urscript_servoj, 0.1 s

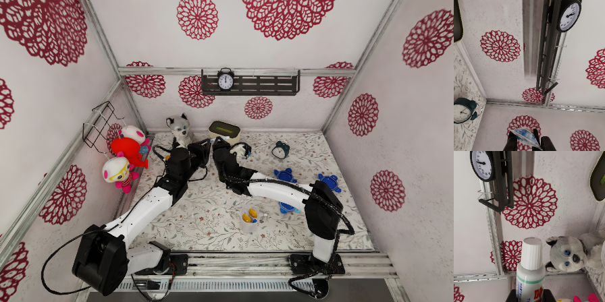R joints 55 110 85 13 46 97, 397 83 309, 98 18 -9, -9 -2 -100, 15. L joints -25 71 45 20 1 -92, 379 127 316, 90 -43 -8, 9 0 100, 17. Camera -130 53 879, 64 0 -77, 0 -100 0
servoj([0.9628, 1.9129, 1.4822, 0.2345, 0.8011, 1.6974]) # right
rq_move(214) # right
servoj([-0.4358, 1.2348, 0.7926, 0.3491, 0.0143, -1.6059]) # left
rq_move(208) # left

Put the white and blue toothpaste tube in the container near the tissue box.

servoj([0.9629, 1.9121, 1.4819, 0.2337, 0.7997, 1.7010]) # right
rq_move(225) # right
servoj([-0.4330, 1.2377, 0.7880, 0.3563, 0.0164, -1.6056]) # left
rq_move(231) # left
